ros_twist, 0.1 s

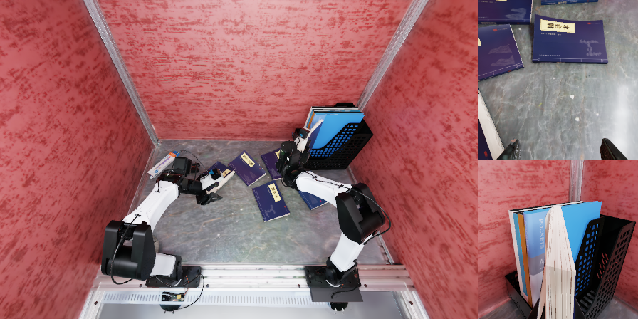R 467 -236 287, 73 -68 0, -68 -73 3, 15. L 287 146 167, 20 -75 -63, -96 -28 2, 58. Camera -119 62 883, 63 -1 -78, 0 -100 1

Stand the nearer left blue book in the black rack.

right_twist: {linear: {x: 0.138, y: -0.156, z: 0.001}, angular: {x: -0.03, y: 0.02, z: -0.72}}
right_gripper: {position: 0.000}
left_twist: {linear: {x: 0.003, y: -0.001, z: 0.000}, angular: {x: 0.00, y: 0.00, z: 0.00}}
left_gripper: {position: 0.060}
